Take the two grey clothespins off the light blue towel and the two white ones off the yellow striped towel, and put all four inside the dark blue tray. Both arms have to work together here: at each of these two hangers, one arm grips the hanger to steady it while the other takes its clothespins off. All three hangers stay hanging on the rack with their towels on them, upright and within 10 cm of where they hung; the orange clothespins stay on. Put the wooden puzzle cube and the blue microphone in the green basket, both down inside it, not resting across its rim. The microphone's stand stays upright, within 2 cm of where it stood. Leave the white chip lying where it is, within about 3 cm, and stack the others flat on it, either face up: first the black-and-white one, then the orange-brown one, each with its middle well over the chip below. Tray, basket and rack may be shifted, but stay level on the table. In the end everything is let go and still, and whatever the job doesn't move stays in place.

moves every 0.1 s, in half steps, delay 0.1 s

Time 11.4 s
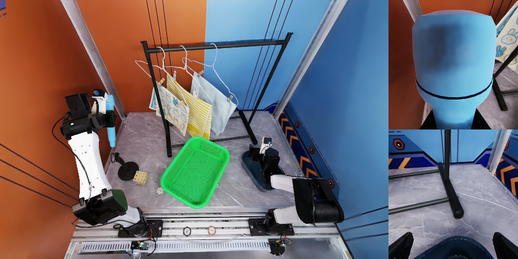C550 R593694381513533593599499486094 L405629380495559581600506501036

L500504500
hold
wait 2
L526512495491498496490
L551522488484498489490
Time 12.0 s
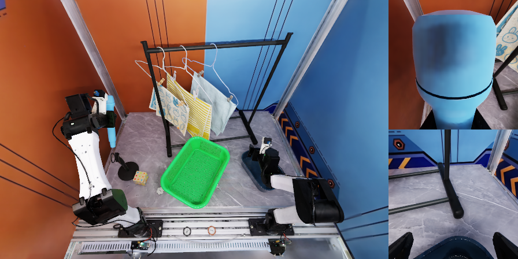C550 R593694381513533593599499486094 L405630380495560580600506502036

L575528485477502488490
L582526484478502490490
L580520482480502492490
L578518484480504494490
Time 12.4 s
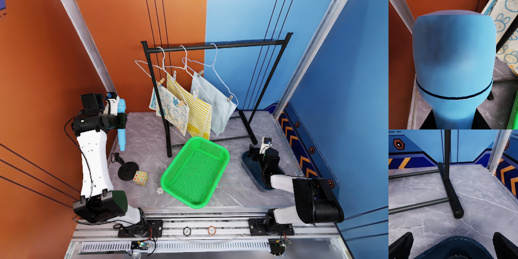C550 R593694381513533593599499486094 L417636379501569573600500498036

L576518483481504496490
L574518483481506498490
L574522483482506500490
L572524484482506500490
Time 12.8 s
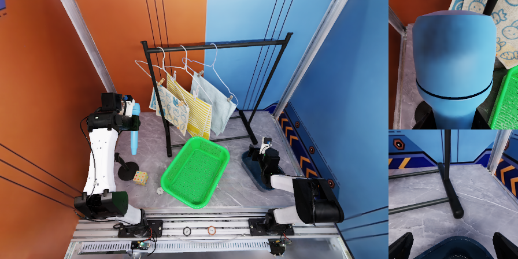C550 R593694381513533593599499486094 L432641377508576564600497492036

L572524484482508502490
L570528484482508502490
L570530482482508504490
L570530482482508504490
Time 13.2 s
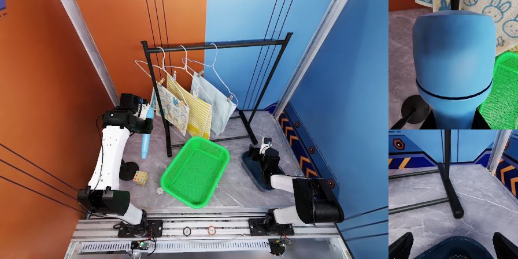C550 R593694381513533593599499486094 L446646375512583555599496484036

L569534480482508504490
L567540479481508506490
L567542479481510506490
L542532484485504505490
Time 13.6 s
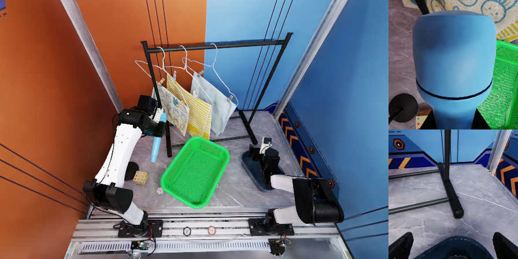C550 R593694381513533593599499486094 L459652373515587546597496477036

L541536482485504505490
L547538479485506507490
L558546474483508507490
L545536479485508507490
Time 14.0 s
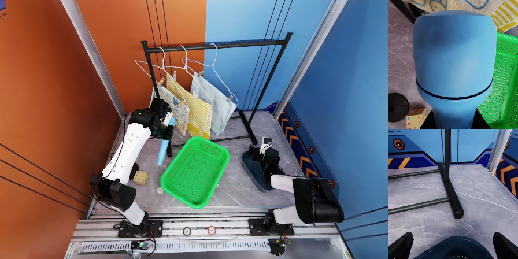C550 R593694381513533593599499486094 L468657371515591540596496472036

L541540480485506507490
L543540479487506507490
L556548475485508507490
L545538479487506507490
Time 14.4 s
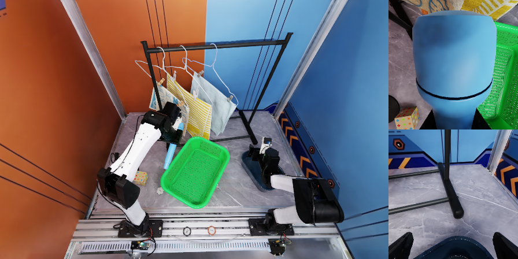C550 R593694381513533593599499486094 L477663368515593532594496467036

L544538483489504506490
L545540481489504506490
L557548477487506507490
L545538481491506506490
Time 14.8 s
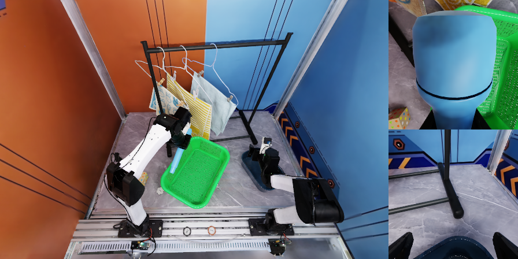C550 R593694381513533593599499486094 L486670364514596525593496462036

L544542483491504506490
L544544483491504506490
L553554481489506506490
L540544484491504506490
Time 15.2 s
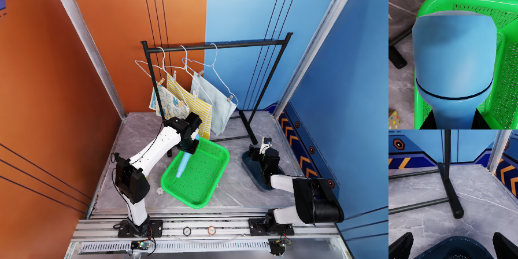C550 R593694381513533593599499486094 L494676361513597519591496459036

L539548482491504506490
L539550480491504506490
L547560479489506506490
L535550481491504506490
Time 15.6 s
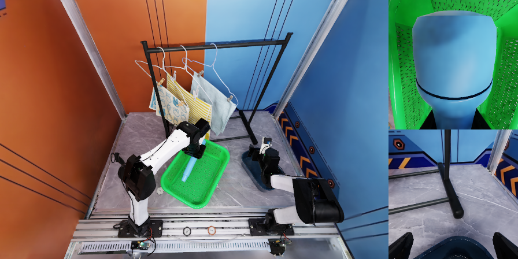C550 R593694381513533593599499486094 L501684358511598514589497455036

L531556482491506506490
L527560480489506508490
L533574479488506511490
L531586482488506511490
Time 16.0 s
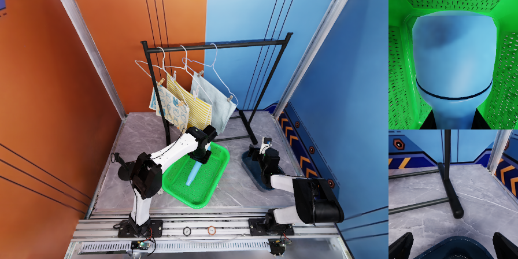C550 R593694381513533593599499486094 L507693356508599510588498452036

L525582483490506510490
L515556491493504507490
L507544496
L500538500
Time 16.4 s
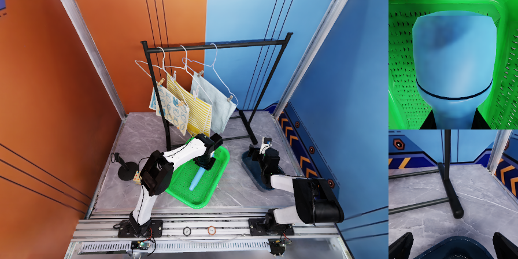C550 R593694381513533593599499486094 L512705353503600505586499448036

L495540497
L495530497
L495526497
L493522495496500503490
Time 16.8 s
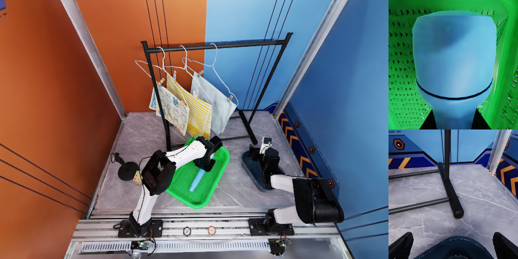C550 R593694381513533593599499486094 L512710353504600505586499448036

L491524494495500505490
L488526492495500505490
L490526492495500505490
L488526490495500505490
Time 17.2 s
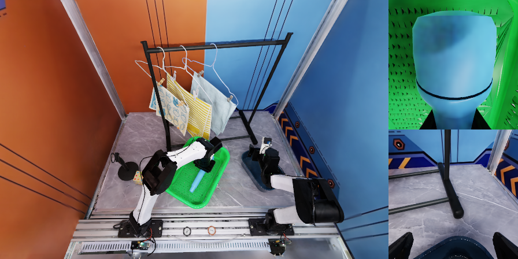C550 R593694381513533593599499486094 L512712353504600505586499448036

L490522492495500505490
L491516494495500505490
L491512494495500505490
L491510494495500505490
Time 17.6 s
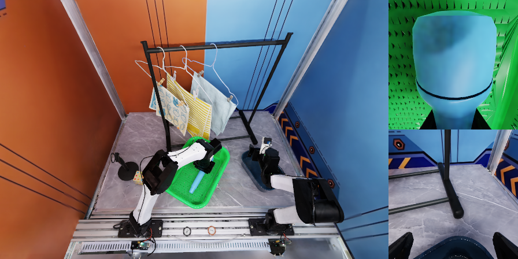C550 R593694381513533593599499486094 L512714353503600504586499448036

L491508494495500505490
L491508494495500505490
L491508494495500505490
L493504495
L495500497
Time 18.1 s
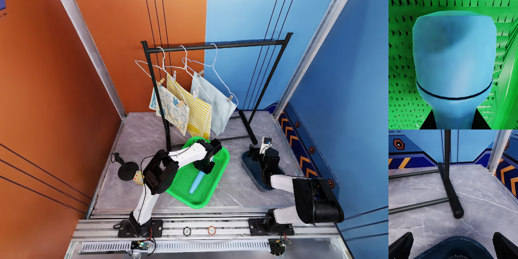C550 R593694381513533593599499486094 L512715352502600504586500448036

L495498497
L495498497
hold
hold
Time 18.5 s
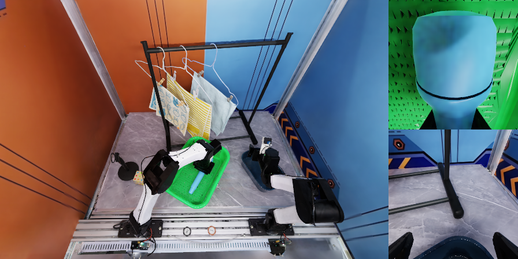C550 R593694381513533593599499486094 L511716352501600503586500448036

hold
hold
hold
L500498502502500500524
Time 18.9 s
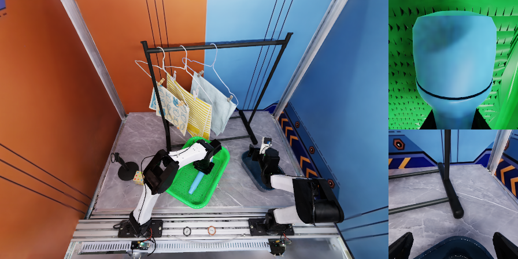C550 R593694381513533593599499486094 L511716352501600502586500448036

L502498502502500500524
L502498502502500500516
hold
hold
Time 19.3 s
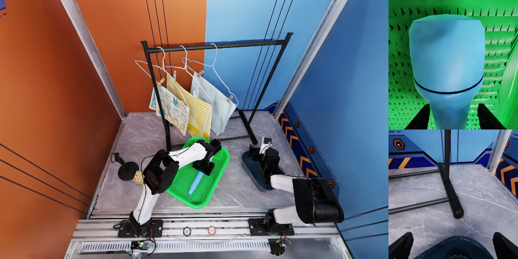C550 R593694381513533593599499486094 L511716352501600502586500449058

hold
L497476496498500500500
L493452493496500503500
L495432497
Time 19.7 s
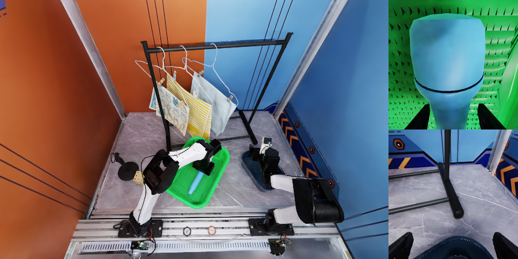C550 R593694381513533593599499486094 L511715352501600502586501449058

L500420498500500500500
L464414495502496498500
L427412490502490498500
L402420489500488500500
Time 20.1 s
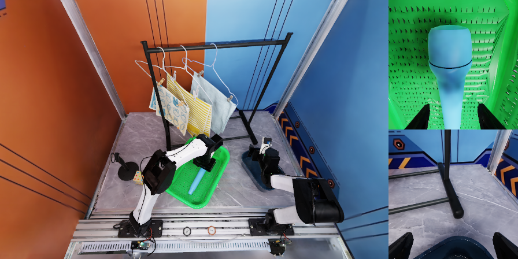C550 R593694381513533593599499486094 L510705353501600503586500449058

L394434490500488502500
L402458489497490505500
L405474484495492507500
L405476484498492509500
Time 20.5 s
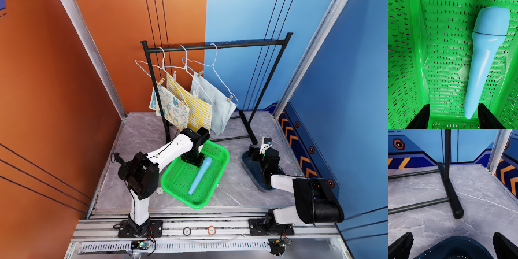C550 R593694381513533593599499486094 L495695353502600504590500457058

L405472486501494506500
L404470487505494507504
L402472487505494507500
L402476487506494509500
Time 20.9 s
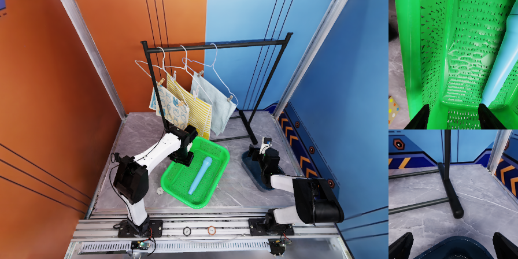C550 R593694381513533593599499486094 L481692352499600504593502463060

L402482487508494509508
L401486485508494511508
L403488485510494510505
L405492486513494512508
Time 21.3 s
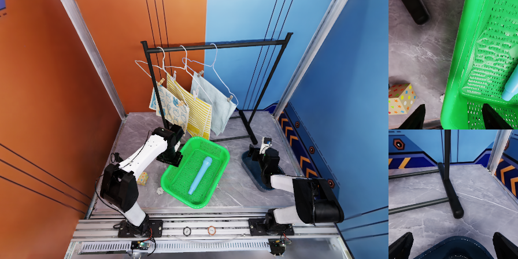C550 R593694381513533593599499486094 L466689351496600506595506469069

L406496488513496514508
L406500490513496514505
L407506492513496516508
L409512492514496518508
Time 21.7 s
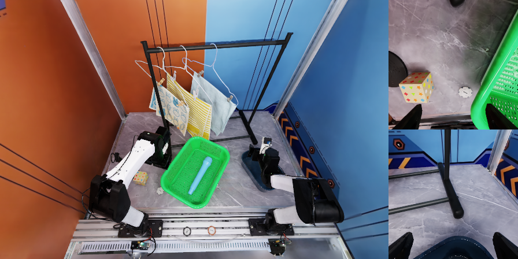C550 R593694381513533593599499486094 L451689348490599509596512474079

L413514491514496518500
L420522487511498514506
L428526488510498510506
L441526489508500509500
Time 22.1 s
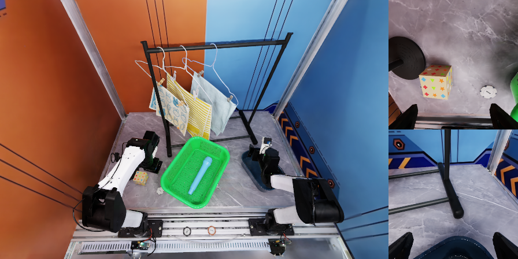C550 R593694381513533593599499486094 L437692344483598511596519480088

L454522493508500509500
L467514500507502507500
L475514499505502503500
L480514500
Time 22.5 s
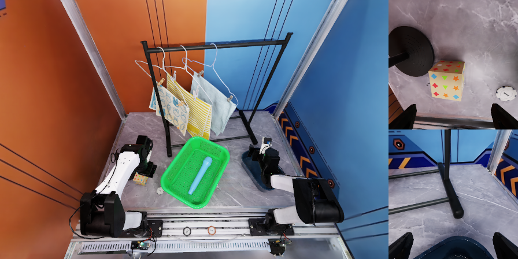C550 R593694381513533593599499486094 L430696342480597511596522481090

L483516497502500500500
L485516497
L487514496502500498500
L489516496
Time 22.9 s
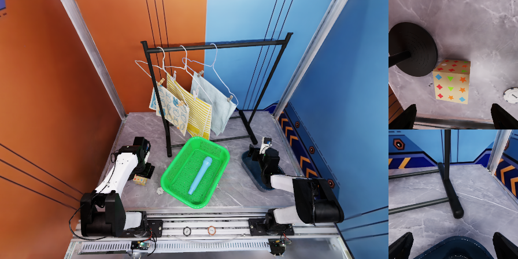C550 R593694381513533593599499486094 L427698341480597510596522482090

L491516496502500498500
L495514497
L500508498
L502506502
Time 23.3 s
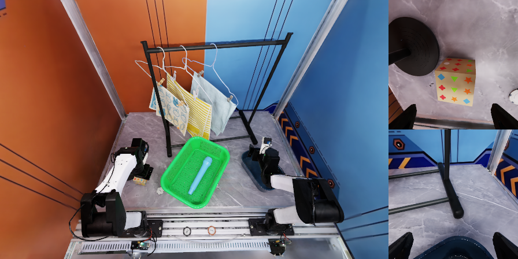C550 R593694381513533593599499486094 L426700340480598509596522482090

L502504502
L502504500
L502504500
hold
